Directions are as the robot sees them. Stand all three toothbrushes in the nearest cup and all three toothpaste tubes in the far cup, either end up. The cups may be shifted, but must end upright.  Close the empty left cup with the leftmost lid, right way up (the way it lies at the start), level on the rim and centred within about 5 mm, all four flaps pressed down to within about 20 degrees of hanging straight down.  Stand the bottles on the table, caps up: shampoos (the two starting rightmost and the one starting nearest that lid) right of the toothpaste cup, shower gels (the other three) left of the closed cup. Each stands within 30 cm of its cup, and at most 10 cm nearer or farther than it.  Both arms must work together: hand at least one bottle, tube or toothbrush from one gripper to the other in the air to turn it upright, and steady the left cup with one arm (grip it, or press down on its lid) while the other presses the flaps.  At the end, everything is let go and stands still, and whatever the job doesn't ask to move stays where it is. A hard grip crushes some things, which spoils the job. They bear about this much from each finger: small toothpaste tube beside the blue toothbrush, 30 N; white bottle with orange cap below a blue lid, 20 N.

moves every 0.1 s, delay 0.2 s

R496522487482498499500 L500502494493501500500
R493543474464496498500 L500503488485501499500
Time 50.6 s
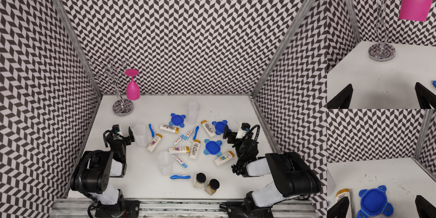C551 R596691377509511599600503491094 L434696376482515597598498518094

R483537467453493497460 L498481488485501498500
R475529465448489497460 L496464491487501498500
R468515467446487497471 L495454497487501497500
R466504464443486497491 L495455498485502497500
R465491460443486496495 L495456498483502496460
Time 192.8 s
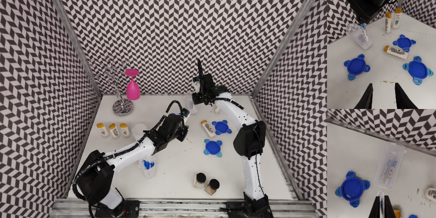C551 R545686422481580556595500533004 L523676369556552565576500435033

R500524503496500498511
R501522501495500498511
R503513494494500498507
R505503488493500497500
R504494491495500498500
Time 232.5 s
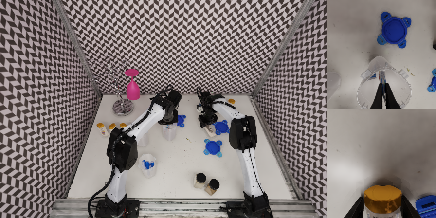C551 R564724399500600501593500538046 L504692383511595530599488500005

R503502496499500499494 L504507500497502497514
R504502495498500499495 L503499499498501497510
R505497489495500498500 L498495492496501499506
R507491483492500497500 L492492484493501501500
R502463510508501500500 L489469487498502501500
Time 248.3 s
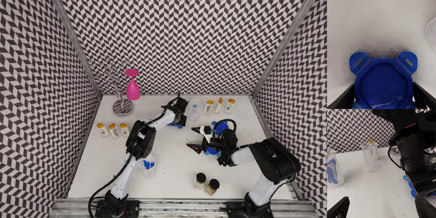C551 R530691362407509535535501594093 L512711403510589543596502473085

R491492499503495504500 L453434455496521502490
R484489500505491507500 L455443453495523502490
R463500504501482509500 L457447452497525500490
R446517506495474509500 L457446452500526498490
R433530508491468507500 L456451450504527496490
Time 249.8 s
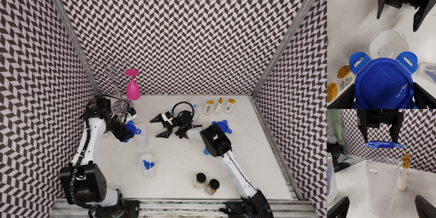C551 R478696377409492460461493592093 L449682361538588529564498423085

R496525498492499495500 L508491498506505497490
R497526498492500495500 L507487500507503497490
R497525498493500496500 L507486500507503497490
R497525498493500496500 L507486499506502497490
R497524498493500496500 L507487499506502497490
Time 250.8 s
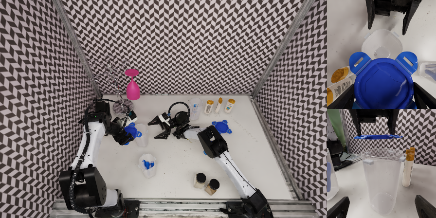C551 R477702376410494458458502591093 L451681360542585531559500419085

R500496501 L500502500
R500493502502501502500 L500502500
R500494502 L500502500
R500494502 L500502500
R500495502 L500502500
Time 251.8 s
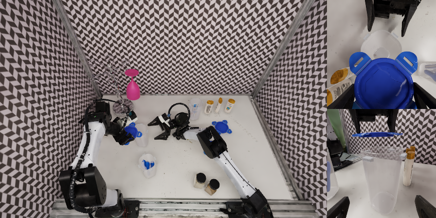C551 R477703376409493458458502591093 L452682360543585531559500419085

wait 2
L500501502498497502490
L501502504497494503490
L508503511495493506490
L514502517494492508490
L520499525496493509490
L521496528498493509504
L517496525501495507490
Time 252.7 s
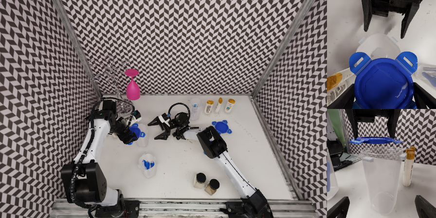C551 R477703377409493458458502591093 L458684363538589524561496421085

L513497521503496506493
L504499514503496504493
L499499510503496503493
L497496509503497502490
L497496508503497502490
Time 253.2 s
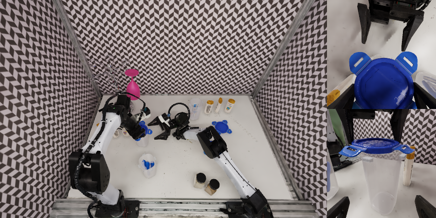C551 R477703377409493459458502591093 L464685367533592523561497421085

L497496508503498502490
L497496508503498502490
L497496508503498502490
L497496508503498502490
L497496507502498502490
L498497506502498502490
L500497504
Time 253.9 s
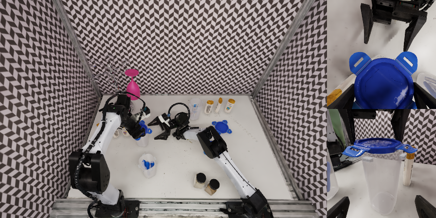C551 R477703377409493459458502591093 L463685368532592524563499422085

L500498501
L501499500
hold
hold
L501499500500501499490
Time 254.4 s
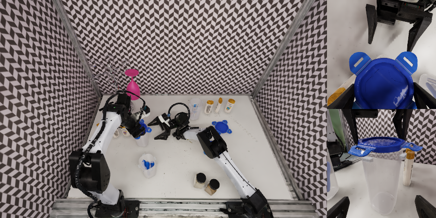C551 R477703377409493459458502591093 L463685370530592526564501423085

L502499500500502498490
L501500501
L500501502
L501502501
L502503501500502498490
L502503500
L501504500
L501505499
L501506498499502498490
L501508498498502498490
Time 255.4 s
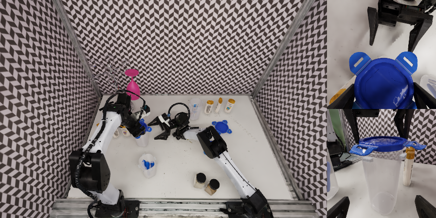C551 R477703377409493459458502591093 L463685370530591527564501423085

L501509497498502498490
L501509496498502498490
L500510496498502498490
L500510495497502498490
L500510494497501499490
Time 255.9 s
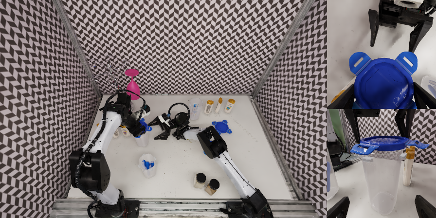C551 R477703377409493459458502591093 L463684371531591528563502423085

L500509495497501499504
L499509495497501499490
L500507495497501499493
L500505497498501499493
L500503498499501499493
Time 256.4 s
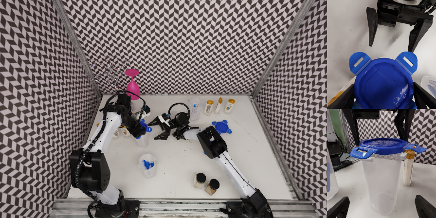C551 R477703377409493459458502591093 L463686370532591526563500422085

L500502498
hold
hold
hold
L501499501
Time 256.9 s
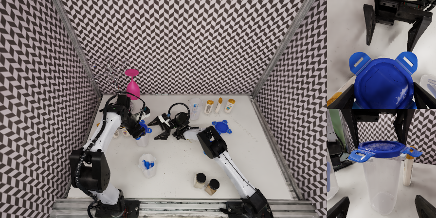C551 R477703377409493459458502591093 L463687370533591525562499422085

L501498502502500499490
L501498503
L501499503503500498490
L500499502503499498490
L499499501504499498490
L498499499503499498490
L498499497
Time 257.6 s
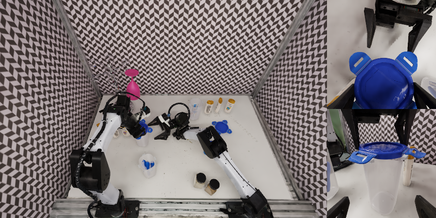C551 R477703377409493459458502591093 L464687371536589527562499421085

L497499496502499499490
L497500496502499499490
L496500495502499499490
L496501495501499499490
L496502494
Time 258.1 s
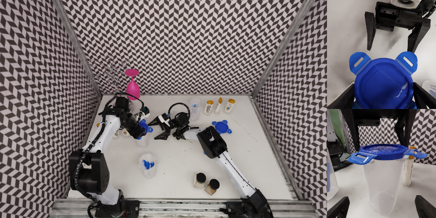C551 R477703377409493459458502591093 L464688371539587529562499422085

L496503494
L497503494
L497502495
L497502495
L497502495
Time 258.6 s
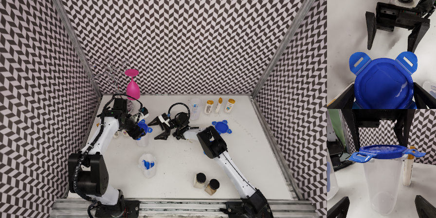C551 R477703377409493459458502591093 L464688370541586531562499422085

L497502495
L497502495
L497502496
L498502496
L498502497
L498502497
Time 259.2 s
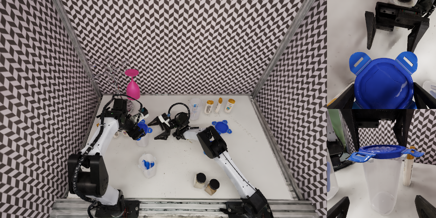C551 R477703377409493459458502591093 L464688370540586531562499422085

L498502497
L498502498
L499502499
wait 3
L500500499499500500514
L500499499499500500509
L501496499499500500507
L503491505
L506487506502501497500
L508483508502501496500
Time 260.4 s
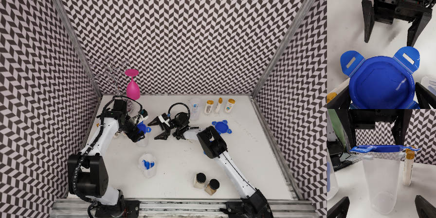C551 R477703377409493459458502591093 L462690367537589527563497422093

R500500500 L510476509502501496500
R500501501500501499500 L511470509502501496500
R494502500499501499500 L511461513504501496500
R489504499498502498500 L511456515506501496500
R480507495497502498500 L510459518508501496500
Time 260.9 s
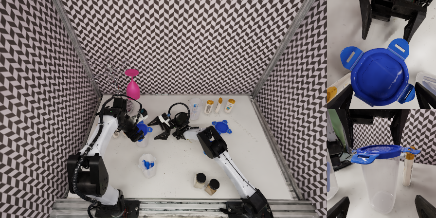C551 R477702377409493459459501591093 L462685366536590524563495423093

R472508489497501498500 L509466518508501496500
R469505485498499499500 L509479515506501496500
R469502484500499500500 L509485513505501496500
R476502488 L509488513505501496500
R483508492500500500500 L509487513506501496500
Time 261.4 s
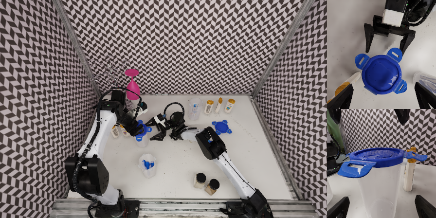C551 R468700373409493459458502591093 L462677368536590526563497423093

R490510496 L509487514506501495500
R493509498 L509486514507501495500
R495513498 L508487514506501496500
R496515497 L508490511505501496500
R496515497498500498495 L506494507503501497500
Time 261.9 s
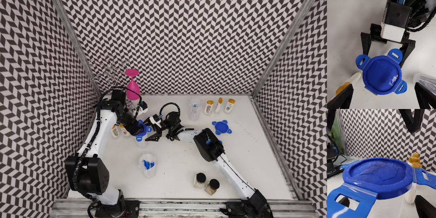C551 R465699372409493459459500591093 L463675369537589528563499423093

R497515496498500498495 L503498503502501498500
R497515496498499498491
R497514496498499498491
R498513497498499498491
R499513498498500499491 L499501498
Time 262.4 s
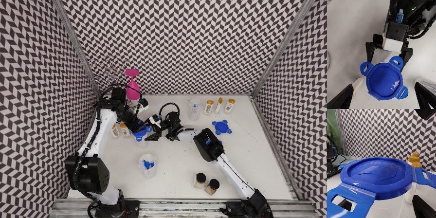C551 R464699372409493459459500591081 L465673372539587531563499422093

R500512500499500499491 L499501498
R501511500499500499492 L499501498
R501511500499500499495 L499501498
R501511500498500498495 L499501498
R501511500498500498506 L499501499
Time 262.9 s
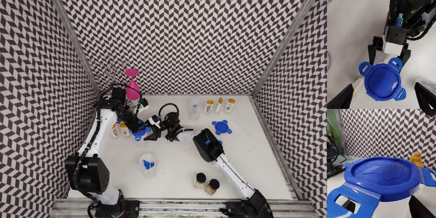C551 R463699371409493458458500591074 L465673372540586531563499422093

R501511500 L499501498
R501511500 L500501498
R501510500 L500501498
R501511500
R501511500
R501512500
R501512500
R501512500
R501512500498500498500
R501512500498500498500
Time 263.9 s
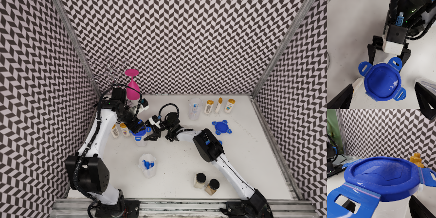C551 R464699371409493458458499591074 L465674371540587531563499422093

R501512500497500498500
R501512500497500498500
R501513500497500497500
R501512500497500497500
R501513500497500497500
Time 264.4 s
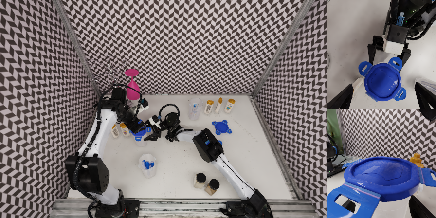C551 R464699371409492458458498591074 L465674371539587530563499422093

R501512500497500497500 L498499498496492497500
R501511500497500497500 L497498496492484494500
R501509500498500498500 L494498494487473490500
R501508500 L492497492484464487500
R501507500 L489497492482459486500
R501505500 L486497492481455485500
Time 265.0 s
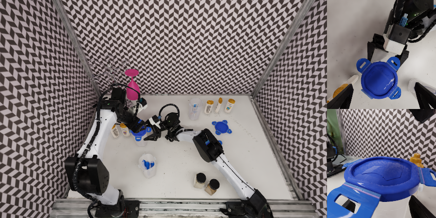C551 R464699371409492458458498591074 L464673369540587530575489434093

R501504500499500499500 L486499497484460486500
R501503500 L487502499487465488500
R501501500 L491508501491476492500
R501500500 L494513503495484495500
R500499500500500500500 L495514503497491497500
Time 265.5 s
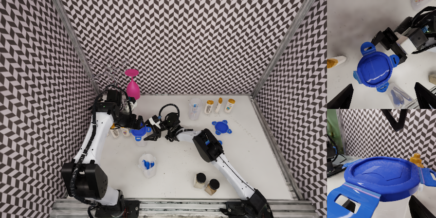C551 R464699371409492458458498591074 L460673366538587531592468475093

L495513504499494498500
R500498500 L496506505500496499500
L497502506501496499500
L497498507502497500500
L497498506502497500500
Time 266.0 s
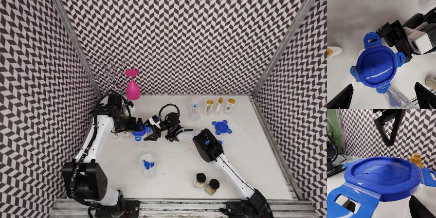C551 R464699371409492458458498591074 L460678365538588528592466482093

L497499506502497500500
L497499505
L497499505
L497500503
L498500502
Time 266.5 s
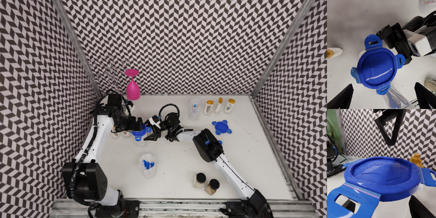C551 R464699371409492458458498591074 L460678366538587530592465484093

hold
hold
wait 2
R501499500500500500490 L499494507508497499500
R500499500 L497487515517493498500
R501499501500500500504 L498502510514493498500
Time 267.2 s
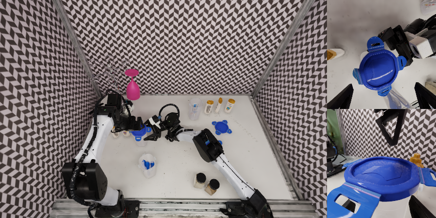C551 R464699371409492458458498591074 L459678366537587532593466485093

L499517505508494499500
L501528503502496499500
L502531502499498500500
L503519504500498500500
L504510506
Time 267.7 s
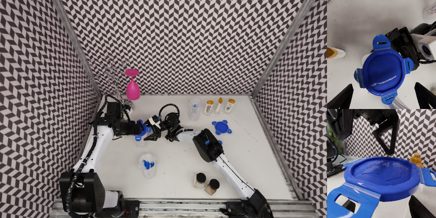C551 R464699371409492458458498591074 L458686365536584541593466489093

L509504506
L516503505
L513503503500499502500
L507504502499498504500
L503505503499496507500
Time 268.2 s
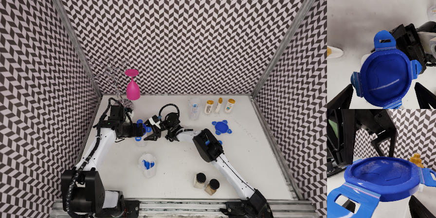C551 R464699371409492458458498591074 L461689366534584542594467491093

L503505504499495510500
L503505505499495512500
L503505505500494513500
L502505506500494513500
L502505507501494513500
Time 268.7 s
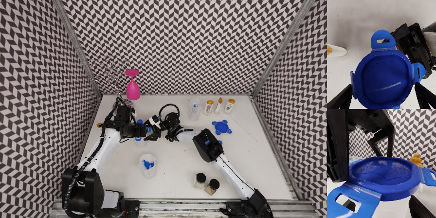C551 R464699371409492458458498591074 L461690366522587544597478496093

L505507505500496511500
L508509504499499509500
R498499498 L505510503498500506489
R498499497 L503510502497501504489
R497499497 L500510502496500503492
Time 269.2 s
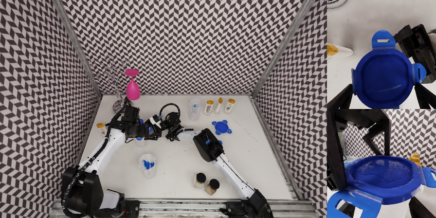C551 R464699372409492459459498591074 L463689367510587548599489499090

R497500497 L499510502496500503494
R497500497 L498511501496500504495
R496500497 L498511501496500504500
R496500497500500500490 L496512500495498506509
R496499497500500500504 L494512500495497508509
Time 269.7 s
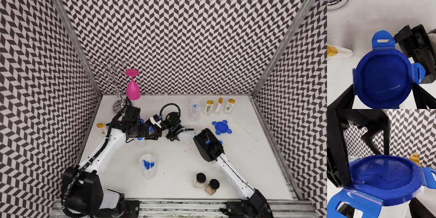C551 R465699372409492459459498591074 L463689367510587548599489499085

R497499497 L494512501495495511507
R497499496 L496512502495495513500
R497499495 L499513502495496512500
R498499495 L502514503496498511500
R498499494 L502515503496499508489
